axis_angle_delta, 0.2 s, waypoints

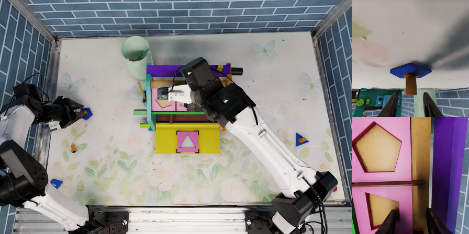R 419 -15 214, 49 25 -84, 87 -2 50, 40. L 404 400 44, 30 -51 -81, 88 48 2, 35. Camera 154 18 868, 26 2 -97, -1 -100 -2

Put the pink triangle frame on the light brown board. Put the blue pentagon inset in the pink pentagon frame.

right position: -5.2 -0.1 1.8; rotation: -0.05 0.99 -0.11 6.2; gripper: 4.2
left position: 0.0 0.1 2.4; rotation: 0.74 0.00 -0.68 15.4; gripper: 3.6
